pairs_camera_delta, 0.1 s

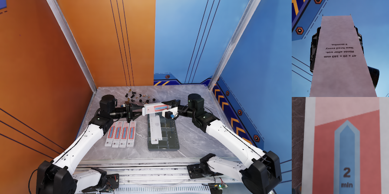R 103 58 705, -84 -14 53, 2 -97 -24, 48. L -19 71 653, 95 -10 28, -2 -97 -25, 27. Camera 847, -3 -67 -74

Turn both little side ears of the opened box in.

R: position x=-3 y=+0 z=-4 rotation rx=+0.5 ry=-1.1 rz=-0.4 grip=-12 | L: position x=-14 y=+3 z=-13 rotation rx=+0.4 ry=+1.3 rz=+0.8 grip=-1
